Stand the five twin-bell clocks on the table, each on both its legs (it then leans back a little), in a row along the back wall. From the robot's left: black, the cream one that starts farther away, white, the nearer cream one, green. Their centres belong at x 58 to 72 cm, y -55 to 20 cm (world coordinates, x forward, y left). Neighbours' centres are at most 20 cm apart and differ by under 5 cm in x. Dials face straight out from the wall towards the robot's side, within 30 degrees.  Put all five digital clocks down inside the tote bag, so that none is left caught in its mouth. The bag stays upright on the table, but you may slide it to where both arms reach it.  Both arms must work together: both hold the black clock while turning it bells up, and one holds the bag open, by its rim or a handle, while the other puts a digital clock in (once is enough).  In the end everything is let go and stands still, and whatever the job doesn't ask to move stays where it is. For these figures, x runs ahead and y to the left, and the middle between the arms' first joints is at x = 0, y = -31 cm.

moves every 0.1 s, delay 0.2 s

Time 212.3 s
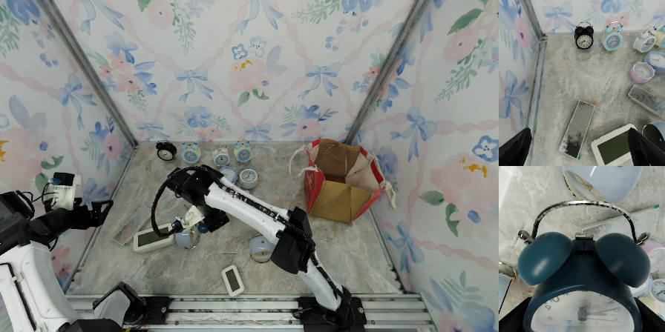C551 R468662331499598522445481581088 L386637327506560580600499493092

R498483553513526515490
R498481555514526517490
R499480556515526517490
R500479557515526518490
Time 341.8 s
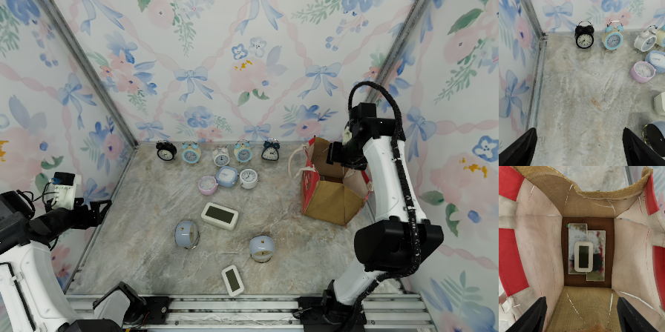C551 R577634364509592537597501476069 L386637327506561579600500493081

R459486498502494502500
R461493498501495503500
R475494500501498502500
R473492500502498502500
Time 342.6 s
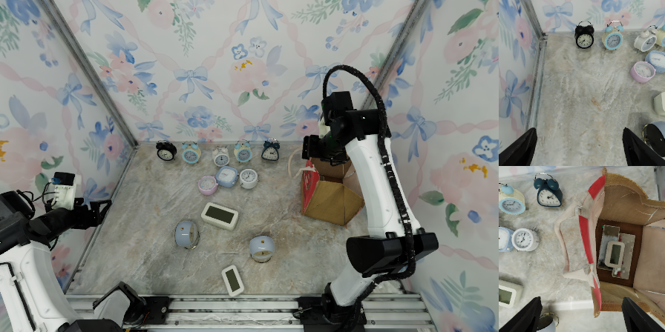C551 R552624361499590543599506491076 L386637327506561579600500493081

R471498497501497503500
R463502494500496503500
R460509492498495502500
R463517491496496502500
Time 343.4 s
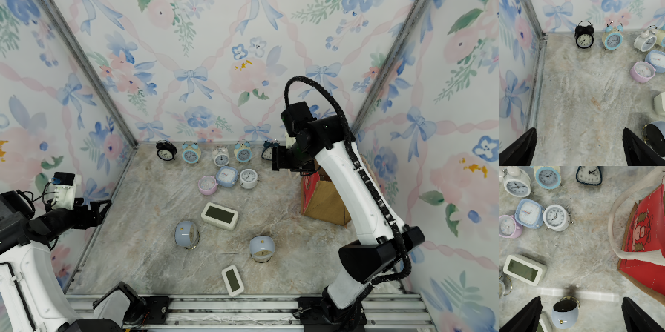C551 R528629353489593536599510504076 L386637327506561579600500493081

R468524492496496500500
R474519495497497501500
R475520494497497500500
R475520492497497500500
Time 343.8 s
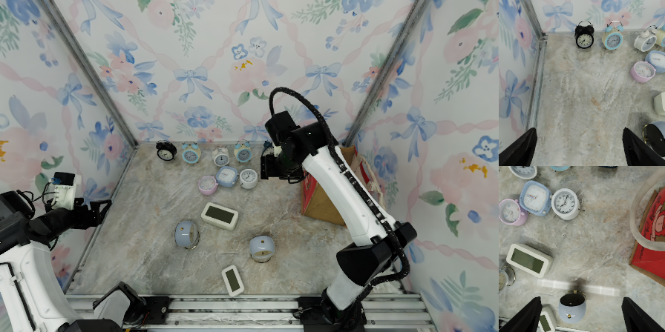C551 R520635349488595530599510508076 L386637327506561579600500493081

R470525487496496500500
R475520490497497500500
R477519489497498500500
R477520488497498500500
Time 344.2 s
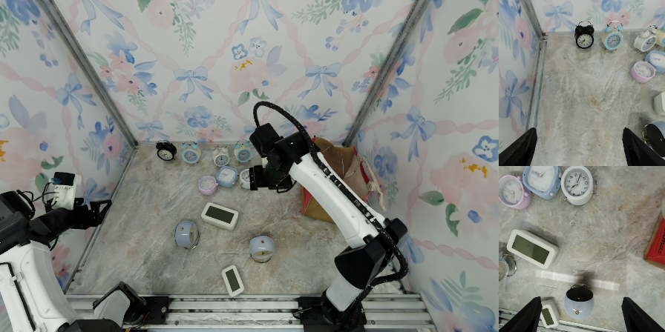C551 R512641343488596524599509513076 L386637327506561579600500493081

R474525482495496499500
R479520486496497499500
R480520485497498499500
R481523483496498499500
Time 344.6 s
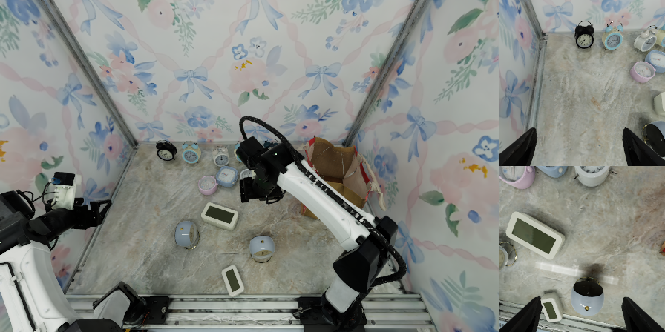C551 R506647336489598518598508518076 L386637327506561579600500493081

R479529477495496498500
R483521483497497499500
R483519482497497499500
R483520479497497498500
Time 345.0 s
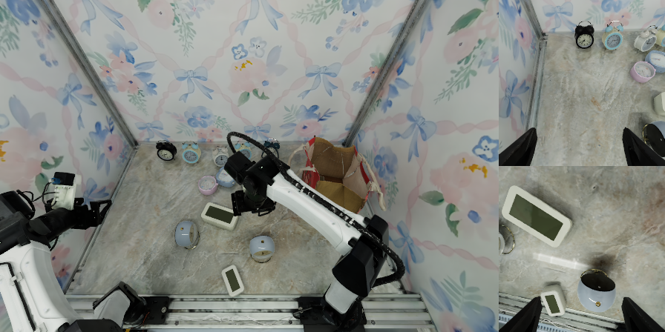C551 R500655328491599512597506522076 L386637327506561579600500493081

R482524472496496497500
R486520478497497498500
R487519478497498498500
R487518476497498498500
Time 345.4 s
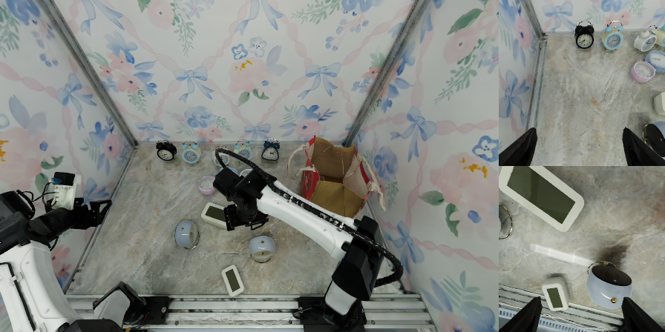C551 R496660319493599508596504527076 L386637327506561579600500493081

R485521469497496497500
R488517475497497498500
R490516475498497498500
R491516473498497498500
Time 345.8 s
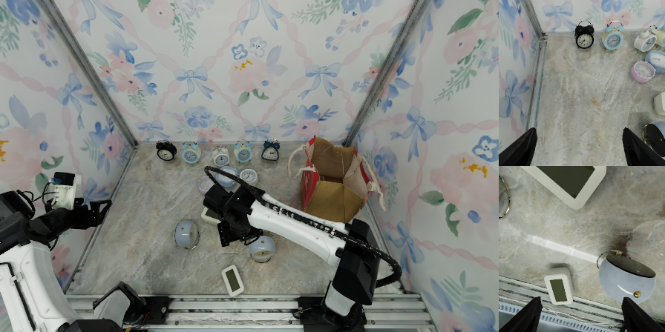C551 R492666309496600504595503532076 L386637327506561579600500493081

R490519465497496497500
R492514472498497497500
R493515474498497498500
R496518474499498497500
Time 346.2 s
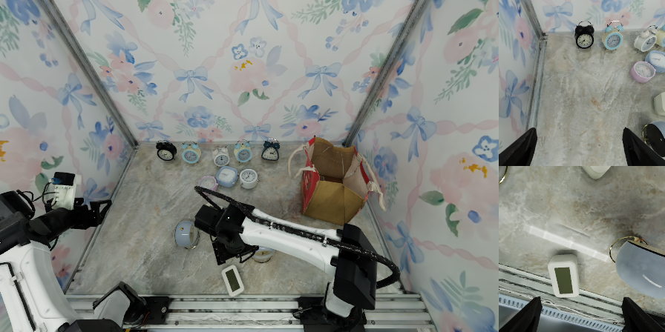C551 R489670299499600501593501538076 L386637327506561579600500493081

R497521470498497496500
R497517476499497497500
R497516485
R498518491500500498500
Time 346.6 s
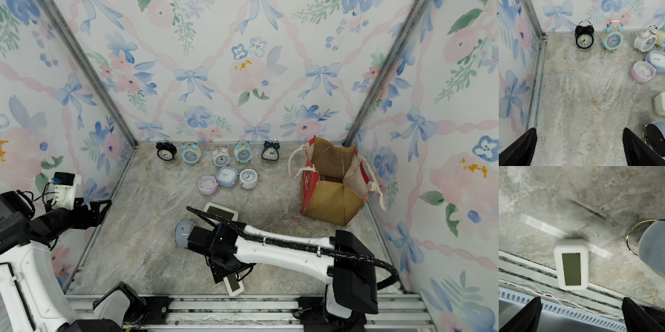C551 R488675289501600499590499543076 L386637327506561579600500493081

R499519492
R498517493499499498500
R498516494
R499515496
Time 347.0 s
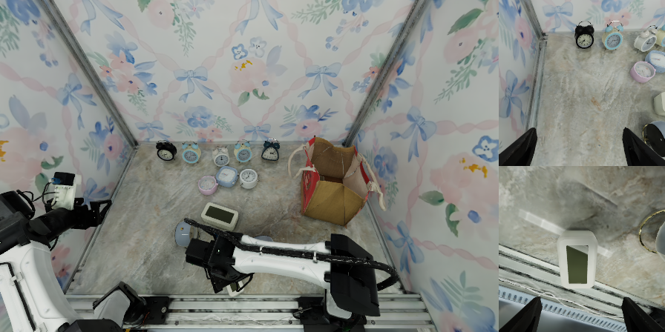C551 R488679285502600499590499544076 L386637327506561579600500493081

R499516497
R500517499
R500518500
R500518500
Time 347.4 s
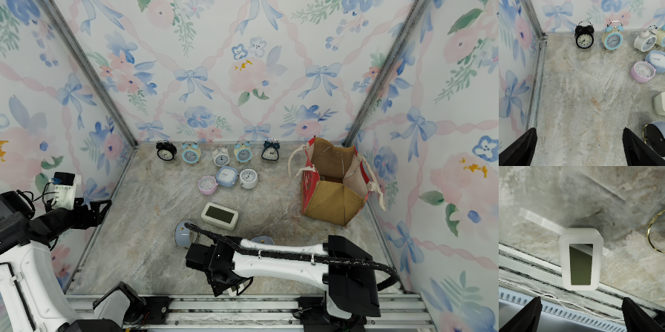C551 R488681283501600499590500544076 L386637327506561579600500493081

R500515500500500497500
R500513500500500497500
R500512500500500497500
R502512501500500496500
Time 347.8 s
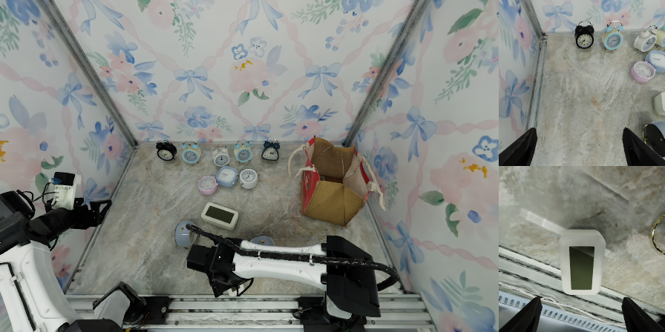C551 R487683283500600499590500544076 L386637327506561579600500493081

R502511501500500496500
R502511501499500496500
R502510501500500496500
R501506501
